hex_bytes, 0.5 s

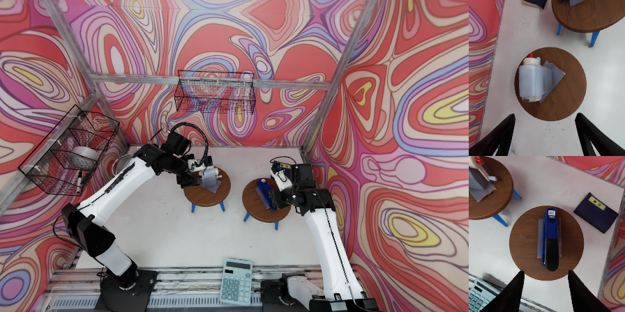R 191 651 391, -19 82 55, 91 -5 40, 56. L -134 645 471, 40 85 33, 23 26 -94, 79. Camera 915, 3 74 67, 100 -4 0

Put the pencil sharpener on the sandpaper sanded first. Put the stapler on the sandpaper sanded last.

7B07D67667C185A7F164E7CB84E75E842831807265
